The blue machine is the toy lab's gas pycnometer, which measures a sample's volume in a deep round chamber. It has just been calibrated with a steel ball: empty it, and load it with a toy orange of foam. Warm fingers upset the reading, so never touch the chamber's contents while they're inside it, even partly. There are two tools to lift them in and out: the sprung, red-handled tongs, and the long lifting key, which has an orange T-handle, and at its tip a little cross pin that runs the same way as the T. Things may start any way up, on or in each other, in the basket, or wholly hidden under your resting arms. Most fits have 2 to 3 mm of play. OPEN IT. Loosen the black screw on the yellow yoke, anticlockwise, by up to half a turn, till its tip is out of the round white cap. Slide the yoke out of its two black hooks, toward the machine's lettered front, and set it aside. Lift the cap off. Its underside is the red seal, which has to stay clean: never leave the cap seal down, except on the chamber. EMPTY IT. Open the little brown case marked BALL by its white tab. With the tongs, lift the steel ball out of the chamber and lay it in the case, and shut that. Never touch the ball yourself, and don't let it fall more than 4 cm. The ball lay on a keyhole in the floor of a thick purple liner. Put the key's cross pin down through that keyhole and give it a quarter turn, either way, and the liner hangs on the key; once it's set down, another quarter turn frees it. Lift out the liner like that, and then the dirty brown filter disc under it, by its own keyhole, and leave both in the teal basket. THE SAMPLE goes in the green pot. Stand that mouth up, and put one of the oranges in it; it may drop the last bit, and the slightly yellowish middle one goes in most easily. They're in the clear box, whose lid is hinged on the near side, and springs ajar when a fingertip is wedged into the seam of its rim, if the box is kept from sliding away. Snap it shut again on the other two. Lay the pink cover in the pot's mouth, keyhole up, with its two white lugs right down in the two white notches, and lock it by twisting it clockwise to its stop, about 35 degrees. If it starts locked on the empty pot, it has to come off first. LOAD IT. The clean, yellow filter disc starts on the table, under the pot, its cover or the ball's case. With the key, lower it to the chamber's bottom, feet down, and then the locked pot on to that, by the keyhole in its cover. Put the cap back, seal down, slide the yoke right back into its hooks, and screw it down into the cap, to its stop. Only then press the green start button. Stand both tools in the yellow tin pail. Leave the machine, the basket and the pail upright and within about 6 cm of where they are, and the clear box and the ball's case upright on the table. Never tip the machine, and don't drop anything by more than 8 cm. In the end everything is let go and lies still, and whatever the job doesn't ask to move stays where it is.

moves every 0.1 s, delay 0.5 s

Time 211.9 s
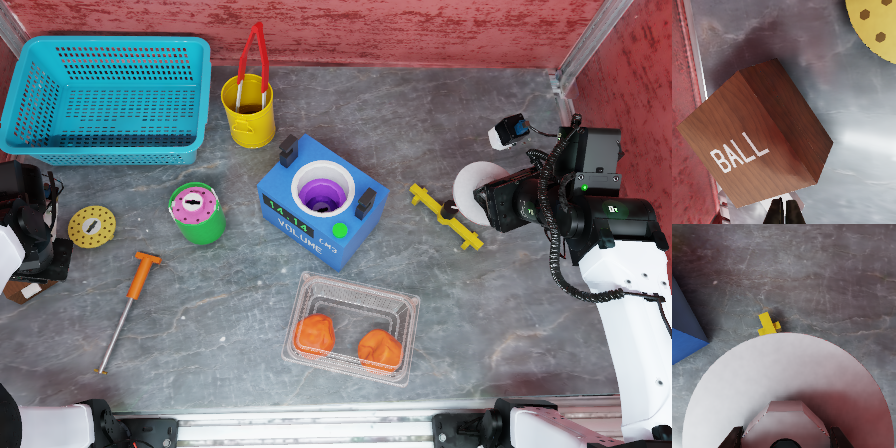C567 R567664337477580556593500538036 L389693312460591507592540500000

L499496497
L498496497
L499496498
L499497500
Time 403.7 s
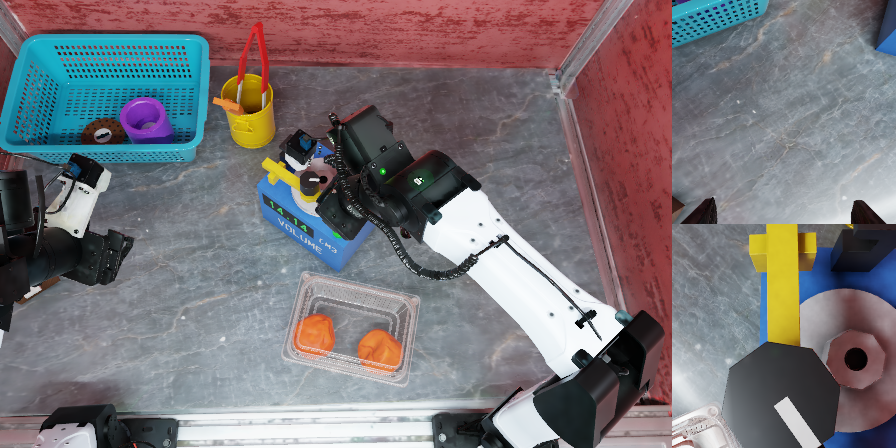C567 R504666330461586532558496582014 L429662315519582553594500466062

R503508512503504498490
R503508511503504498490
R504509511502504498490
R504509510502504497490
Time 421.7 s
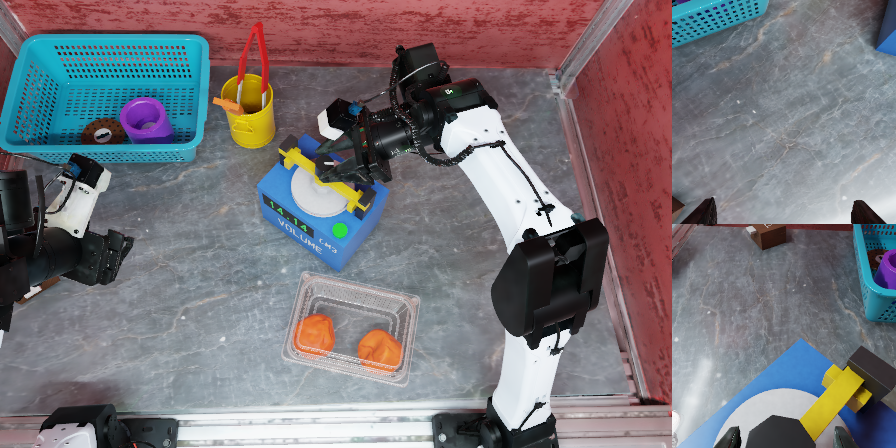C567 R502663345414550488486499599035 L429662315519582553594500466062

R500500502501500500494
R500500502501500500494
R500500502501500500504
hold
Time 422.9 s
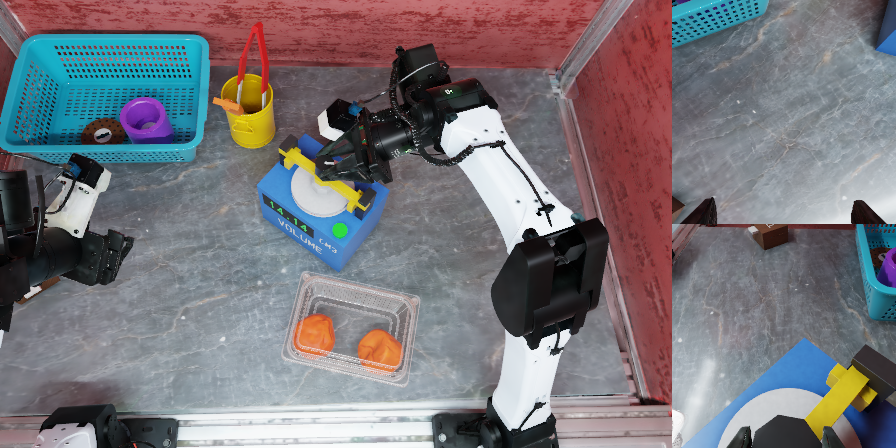C567 R502663344414550487486501599029 L429662315519582553594500466062

R498495517506521500500
R499494518506524500500
R500494518505527500500
R502494519505529500500
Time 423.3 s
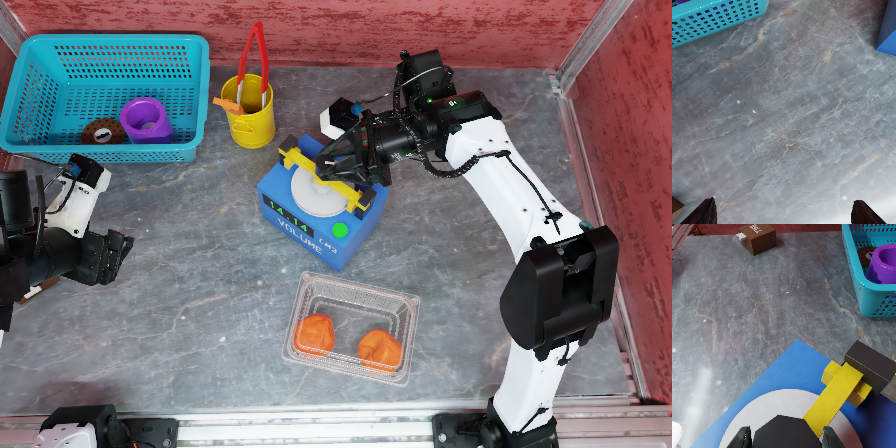C567 R503663345413548495496503600029 L429662315519582553594500466062

R503495519505531500500
R505496519504532500500
R507497518504534499500
R508498517503535499500
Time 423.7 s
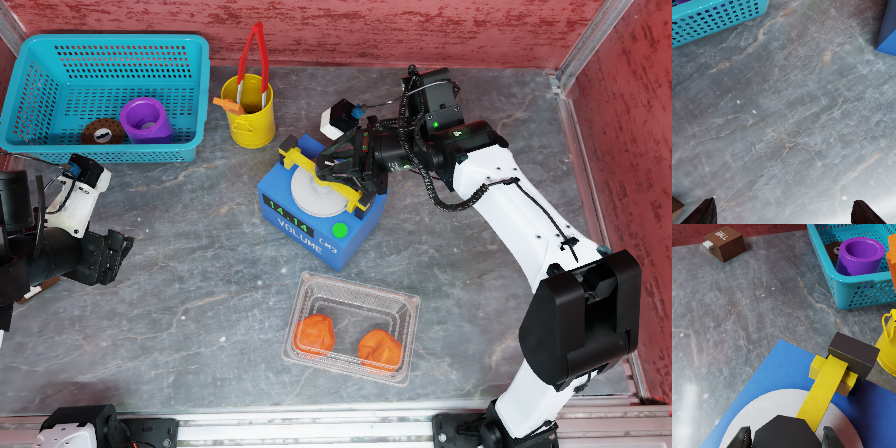C567 R503663345413549511515503599029 L429662315519582553594500466062

R510499516503536499500
R511500515503536499500
R512501515503535500500
R514501514502535500500
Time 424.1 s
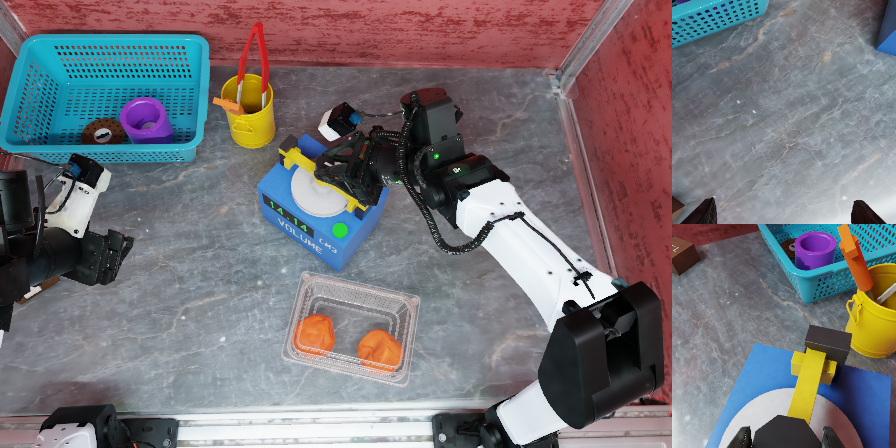C567 R503663345421550535541503591029 L429662315519582553594500466062

R514501513502535500500
R515501512502535500500
R516501512503534500500
R517501511503534500500
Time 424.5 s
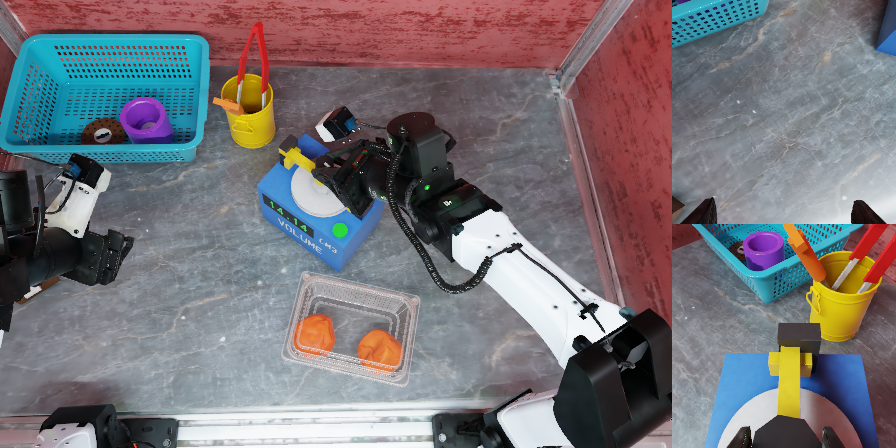C567 R503663346434551555565501576029 L429662315519582553594500466062

R517502510503534500500
R518502509503535500500
R519502507502535500500
R520503506501536500500
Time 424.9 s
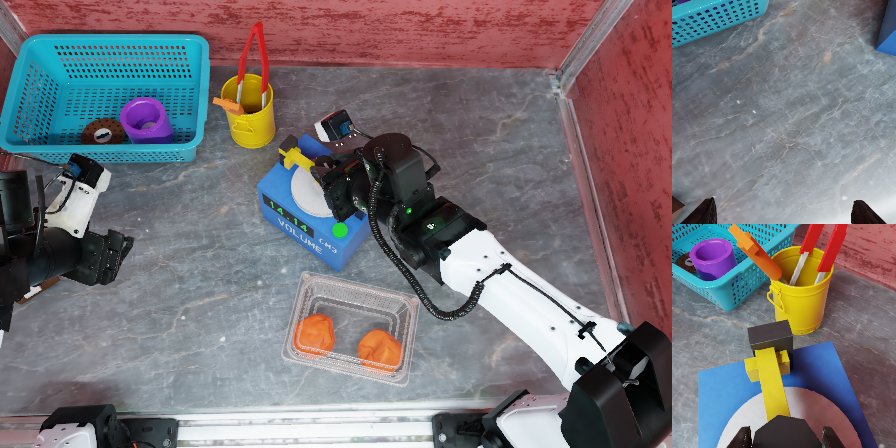C567 R503663346449552569581501559029 L429662315519582553594500466062

R520504504500536499500
R521505503500536499500
R521506501500535498500
R520506499500534498500
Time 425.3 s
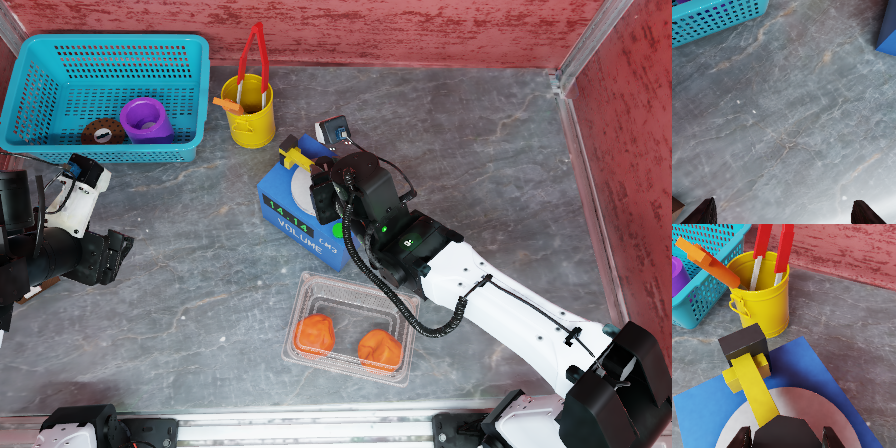C567 R503663346469550581593500536029 L429662315519582553594500466062

R520506498500532498500
R519506497500530497500
R518505497499527497500
R517505497499526497500
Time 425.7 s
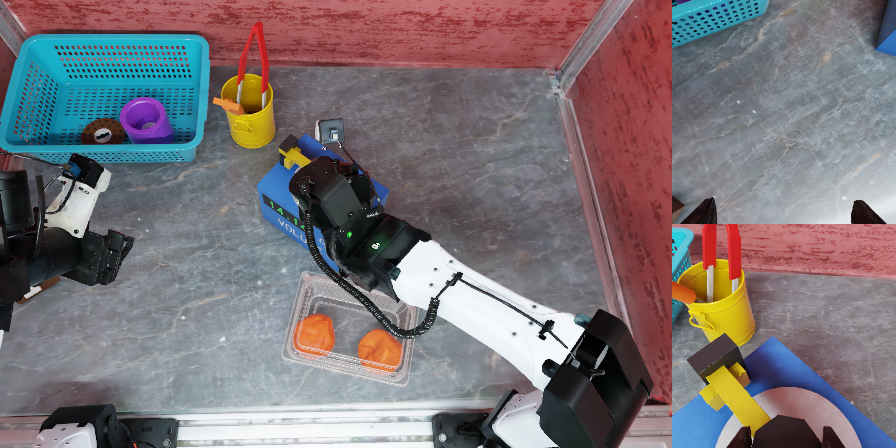C567 R504664346492551586600500509029 L429662315519582553594500466062

R517505497500523496500
R516504496500521496500
R516504496501520495500
R516503496501519495500
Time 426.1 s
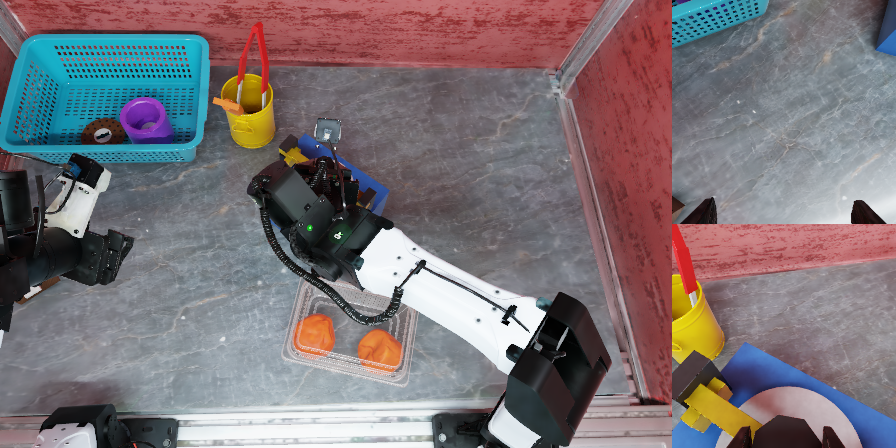C567 R504664346514551585599501484029 L429662315519582553594500466062

R516502496501518494500
R516502496501517494500
R514501498501516495500
R512500499502514495500
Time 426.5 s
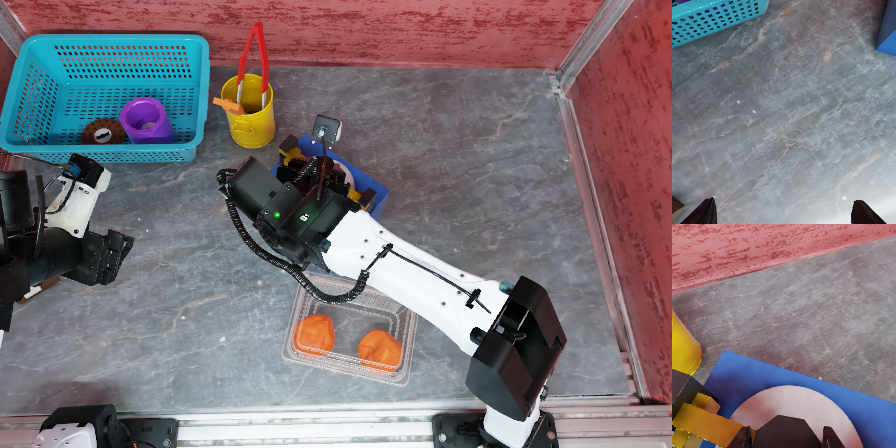C567 R505664347528553580594501466029 L429662315519582553594500466062

R509500502503511496500
R505500505504508497500
R505500506504506497500
R505500506504505497500
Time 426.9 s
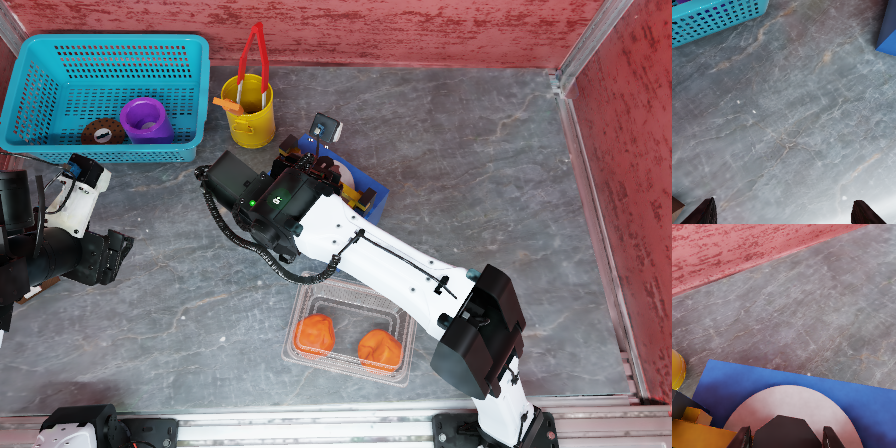C567 R505664346540554574588500453029 L429662315519582553594500466062

R505500506505504497531
R505500506505503497531
R506499506504503496519
R508498504503503495500
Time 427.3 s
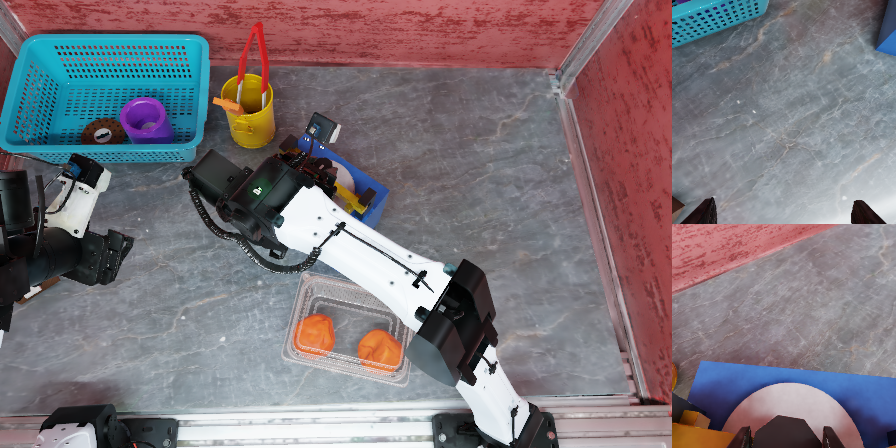C567 R504664346544554572585499448029 L429662315519582553594500466062

R508499503502502495500
R507499502501501496500
R505494498500500497500
R502493494499498497500
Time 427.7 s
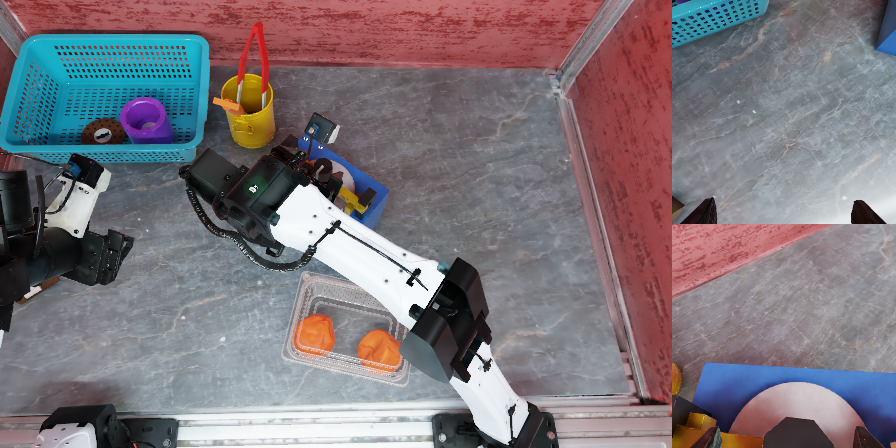C567 R504664346544553572585503447059 L429662315519582553594500466062

R497486488499496498500
R493478484499494499500
R491470480499492500500
R488463477500491501500
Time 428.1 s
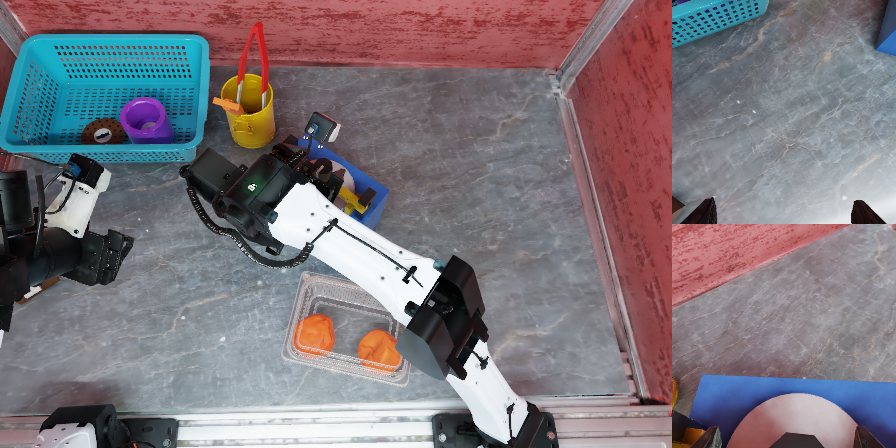C567 R505664348547550573584501445059 L429662315519582553594500466062

R489462479501492503500
R492463483501493504500
R497471488501495503500
R499478491501496502500
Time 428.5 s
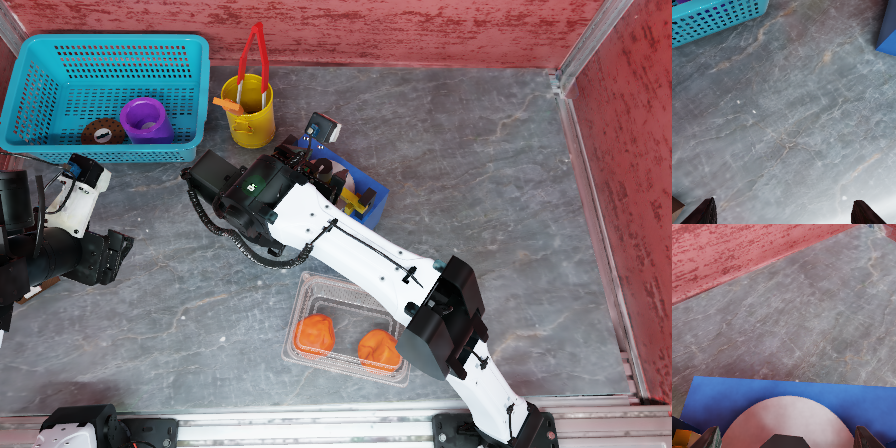C567 R504662345547549573585497448059 L429662315519582553594500466062

R499482492500497502500
R499483492500497502500
R498483492500497502500
R498484493501497503500
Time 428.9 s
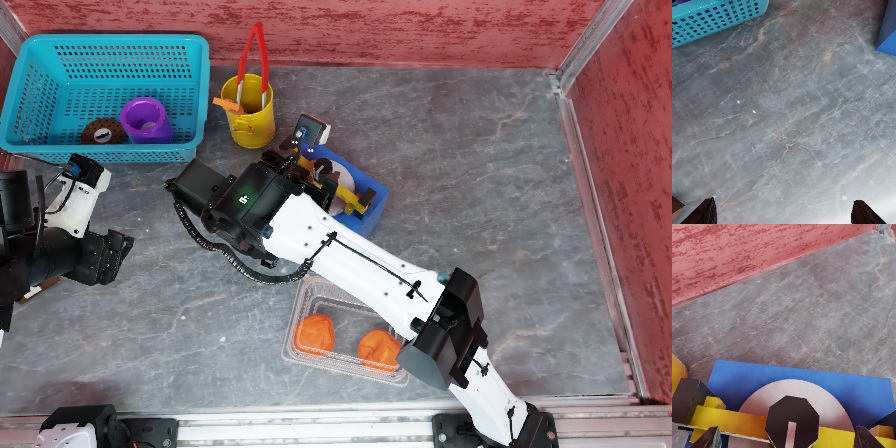C567 R502657342543549576587499451059 L429662315519582553594500466062

R498485493501497503500
R499488495501498503500
R499496498
R498505501
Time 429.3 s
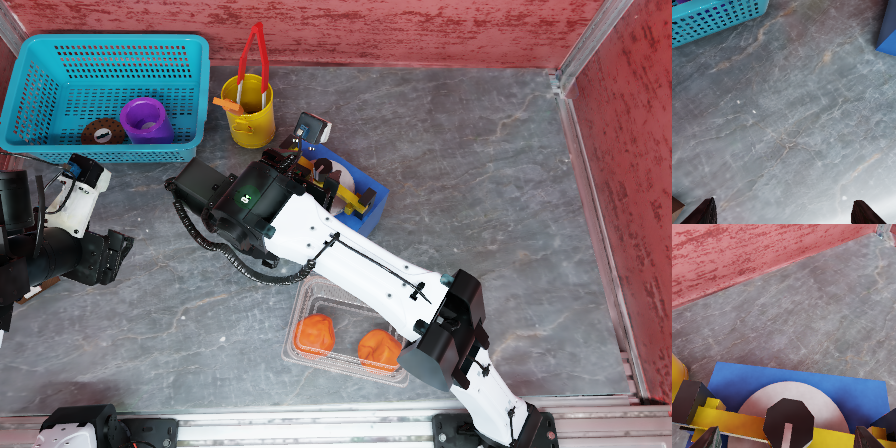C567 R502656342543549576587498452059 L429662315519582553594500466062

R498509501
R498508501
R499508501
R499507501
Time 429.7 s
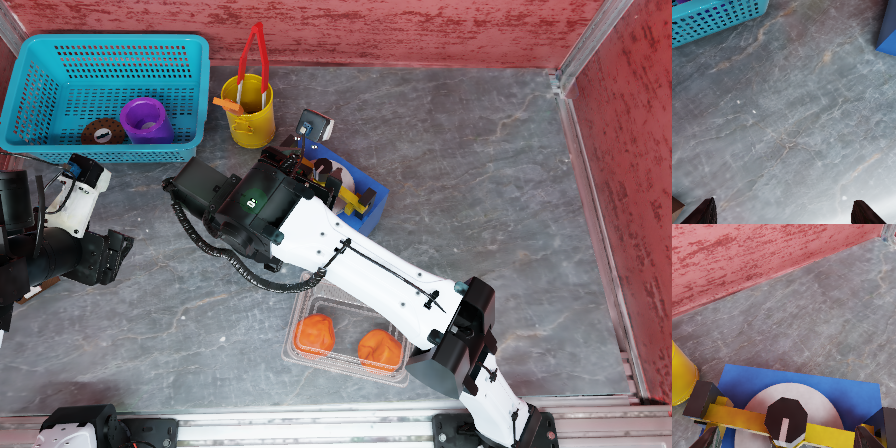C567 R502650340540549578589502454059 L429662315519582553594500466062

R499506501
R499506500
R499505500
R499505500
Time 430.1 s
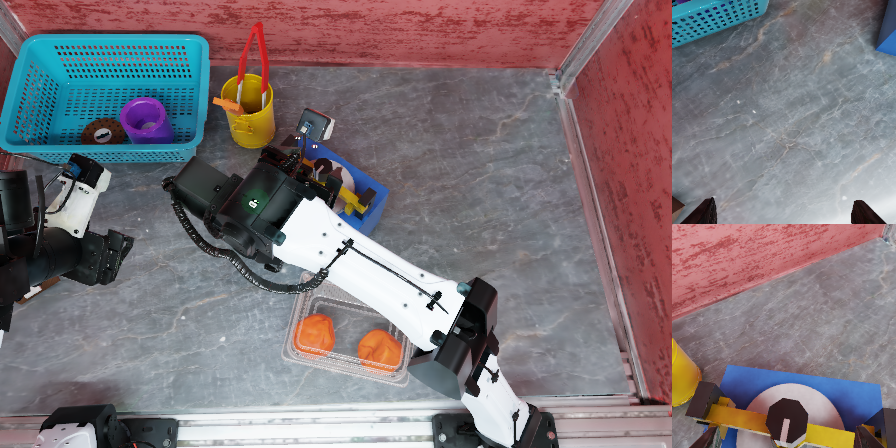C567 R502651340539549578589502454059 L429662315519582553594500466062

R498510496494499502460
R497516493489497504460
R498522486483495507460
R499522481480493510479
R501513477480493513492
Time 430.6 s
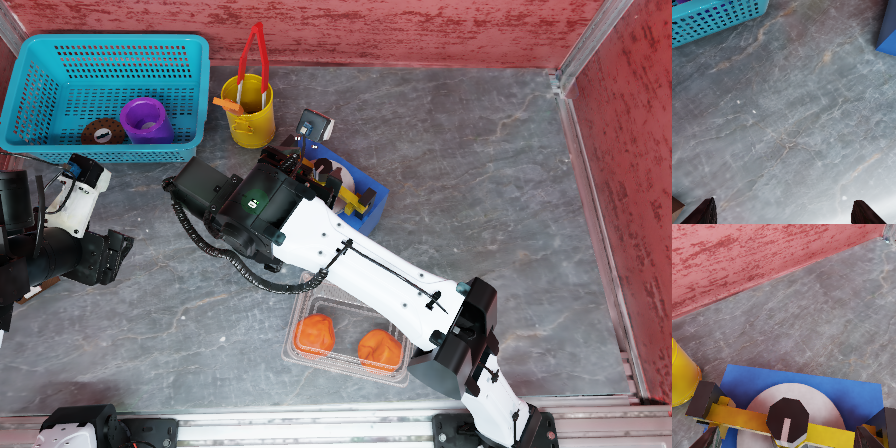C567 R502651340539549578589502454059 L429662315519582553594500466062

R501502477482493516500
R502498485488495515500
R505501492493496512500
R506508499497498509500
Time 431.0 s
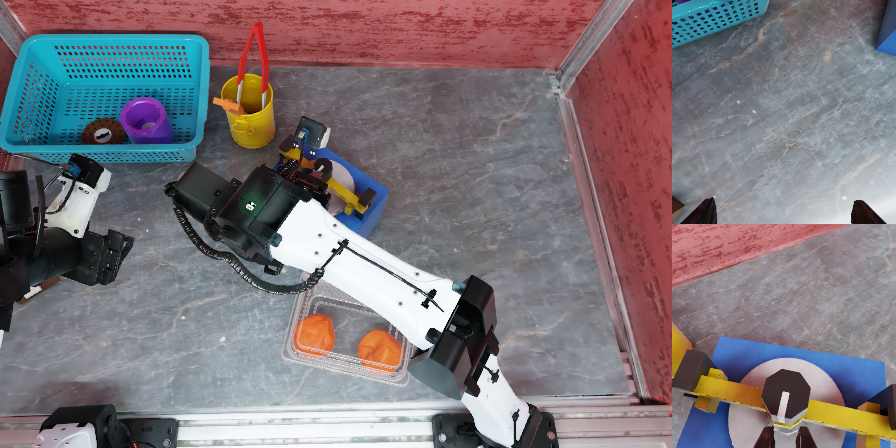C567 R501662336536563569591494458000 L429662315519582553594500466062

R505510503500499507500
R505508506502500506500
R507505508503500505500
R509498510503500505500
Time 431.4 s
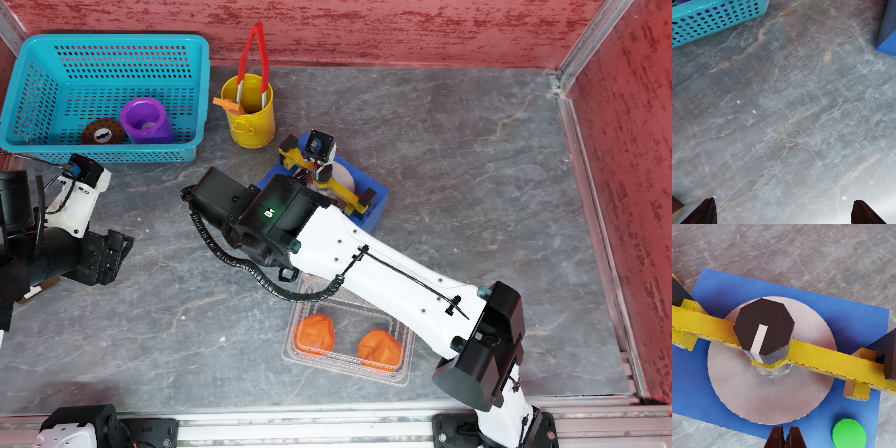C567 R502665330527575561593497463000 L429662315519582553594500466062

R511492512503500505500
R510487514503500505500
R510485513503500505500
R509485512503500504500
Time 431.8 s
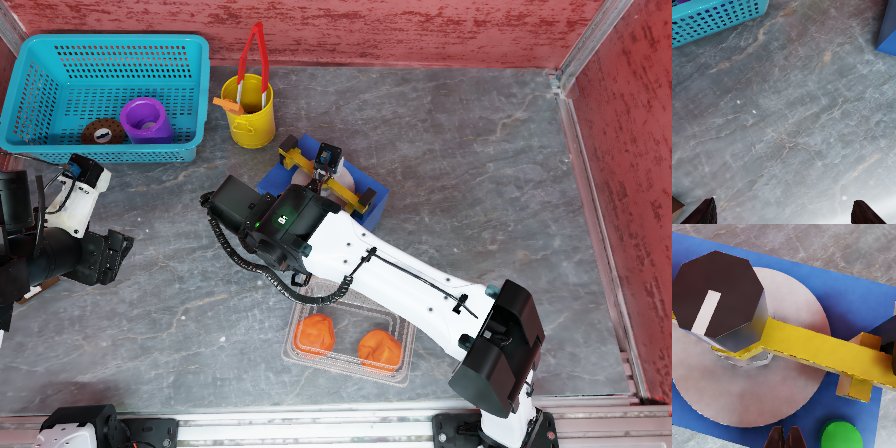C567 R505674330527577558593494464000 L429662315519582553594500466062

R509486511503500504500
R507485509503500504500
R506485507503500504500
R504485504503500504500
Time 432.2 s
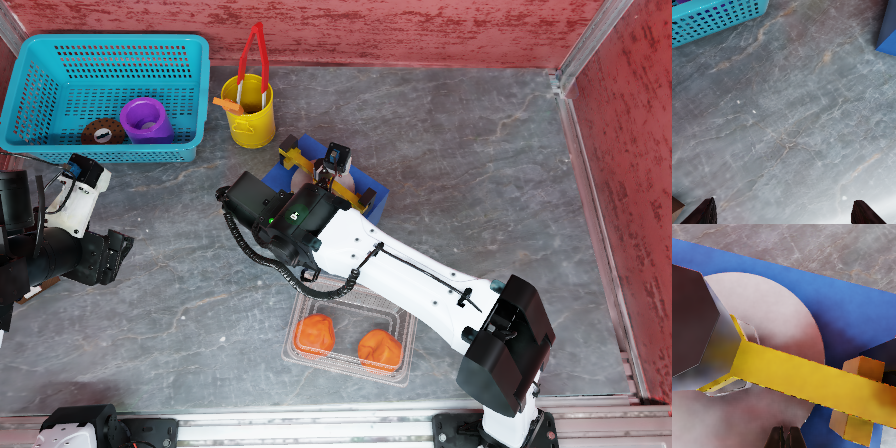C567 R508676333527577558593495464000 L429662315519582553594500466062

R503485503503500504500
R504485502503501504500
R503484502503501504500
R501484499503501504500
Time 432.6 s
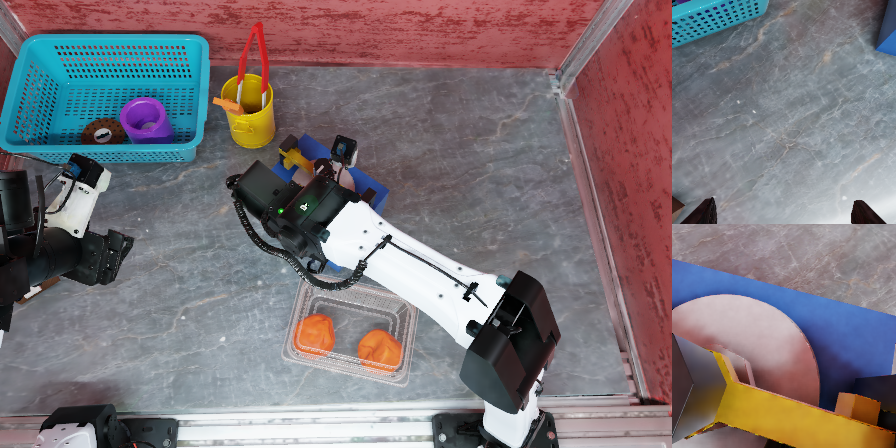C567 R510676336527577558593494464000 L429662315519582553594500466062

R499485495502501504500
R495489489
R491492484
R490490479501498501500
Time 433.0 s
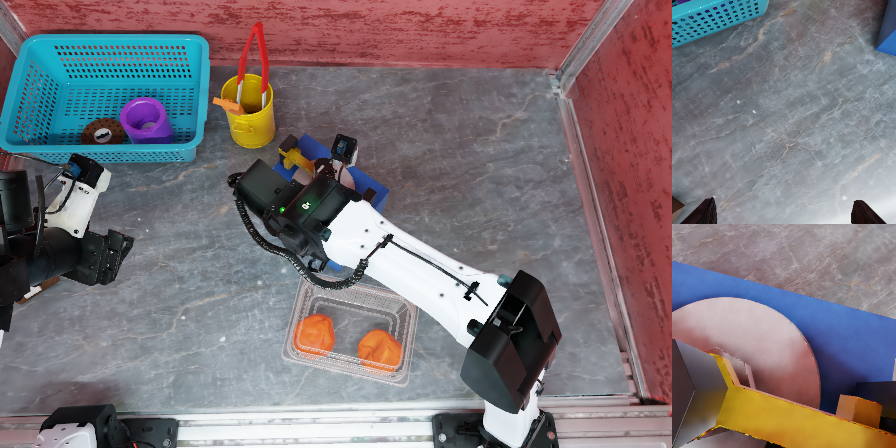C567 R510676336526577558593495464000 L429662315519582553594500466062

R490487478501496501500
R494487484502497502500
R501488486502497502500
R505492488501497500500
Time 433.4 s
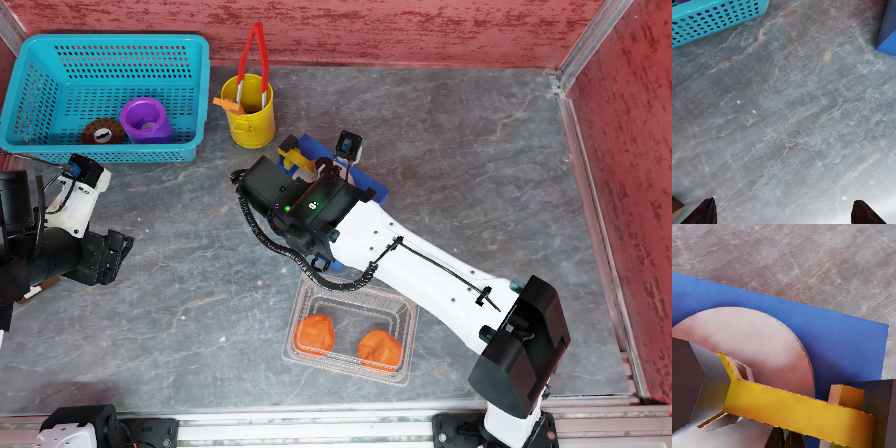C567 R510673335525577559593497464000 L429662315519582553594500466062

R504494488501496500500
R500493489501495500500
R499494491501495500500
R498493491501495500500
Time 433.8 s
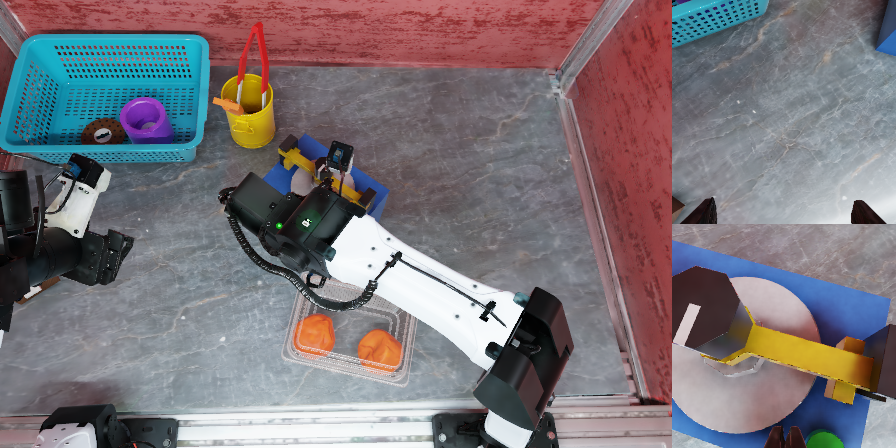C567 R508670330521577560595499468000 L429662315519582553594500466062

R499494491501495500500
R498494492500496501500
R497495494500497501500
R496497496
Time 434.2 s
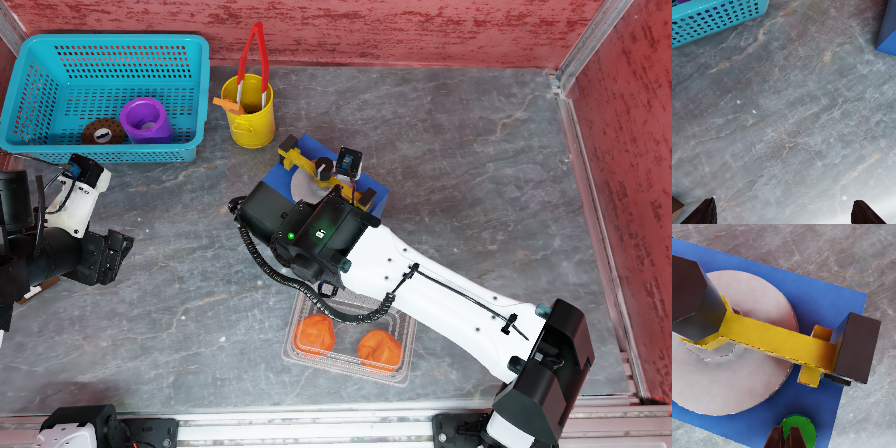C567 R510669326520577561596498471000 L429662315519582553594500466062

R496498497
R496498497
R496498497
R497498497
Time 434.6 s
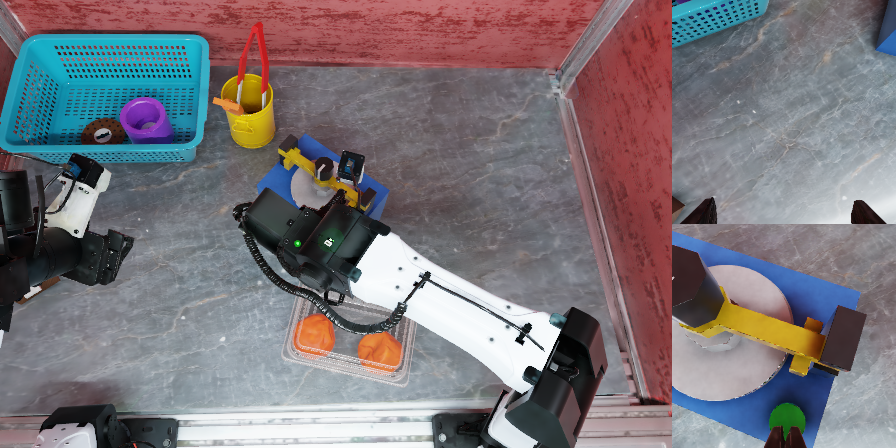C567 R511667325518577561596498473000 L429662315519582553594500466062

R498498498
R499498499
hold
hold
hold
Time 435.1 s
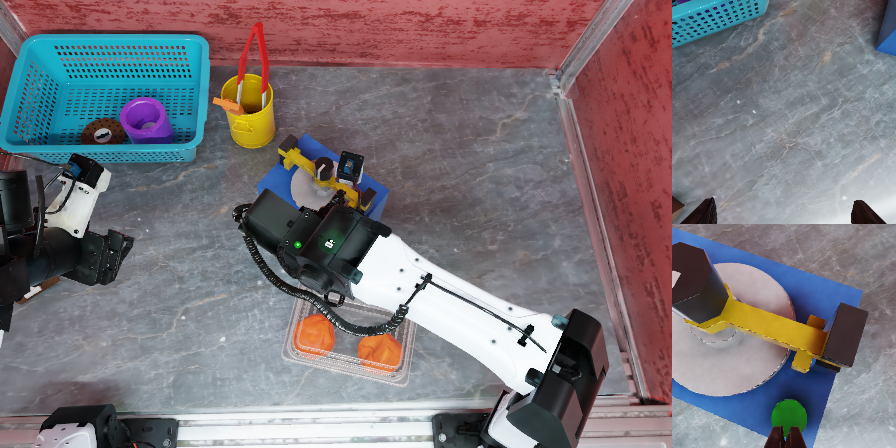C567 R510667324517577561597498475000 L429662315519582553594500466062

R500503503501500501500
R500507505
R501516506
R503522506
R503519505
R501516505
R501513507502501502500
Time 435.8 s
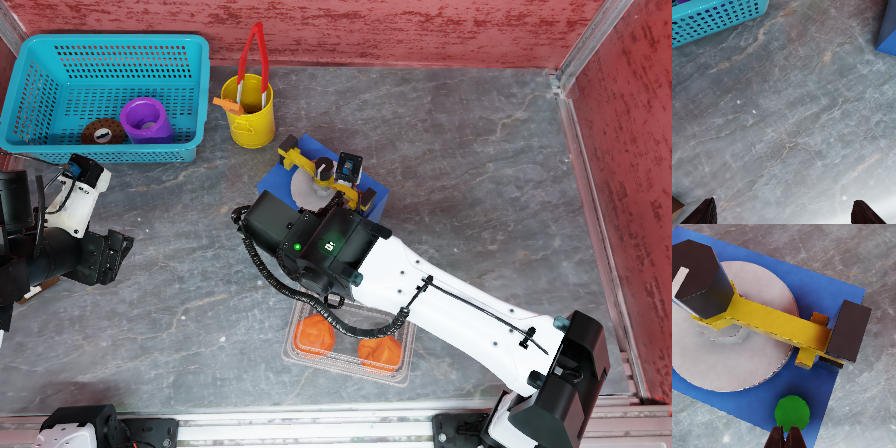C567 R510667324516577562597499475000 L429662315519582553594500466062

R502512506
R503511506
R502509506
R503508505
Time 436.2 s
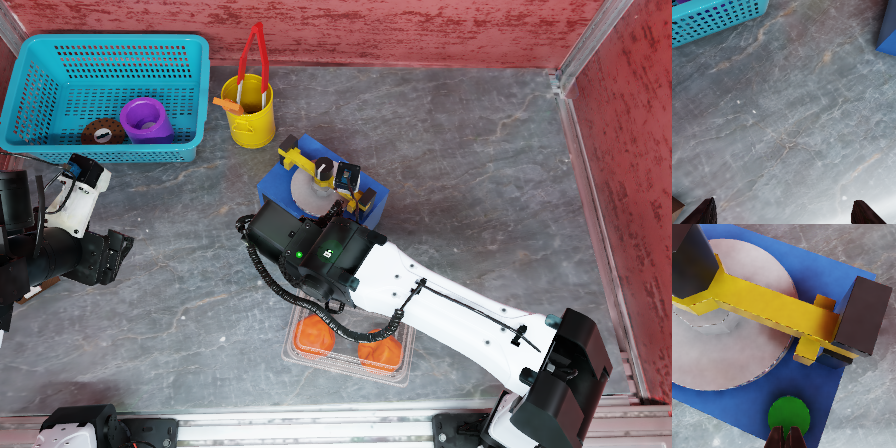C567 R510674324516577562597498476000 L429662315519582553594500466062

R504509505
R504512504
R504512504
R505513504
